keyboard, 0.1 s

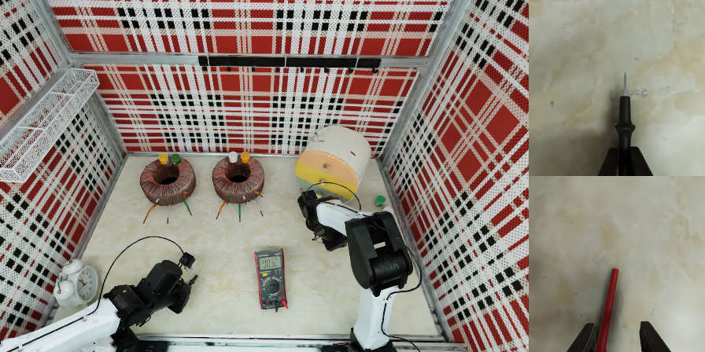R 262 838 451, 58 80 13, 25 -2 -97, 34. L -225 859 297, 27 84 47, 87 0 -49, 8. Camera 887, 1 76 66, 100 -1 0

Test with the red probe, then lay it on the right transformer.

R> d2 r2 q4 L> a9 r5 w7 x8
